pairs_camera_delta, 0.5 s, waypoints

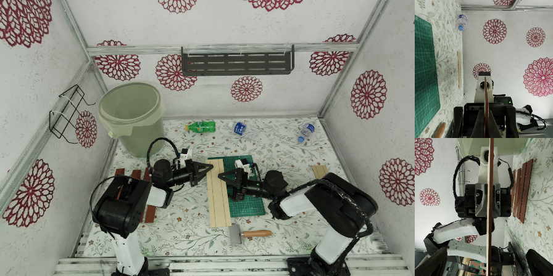R 52 165 781, -98 -13 13, 2 64 77, 93. L 9 114 826, 95 -26 19, -2 -64 -77, 2. Camera 878, -2 -64 -77

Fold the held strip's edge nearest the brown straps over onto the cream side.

R: position x=+0 y=+0 z=+1 rotation rx=-0.1 ry=+0.2 rz=+0.2 grip=-42 | L: grip=-2
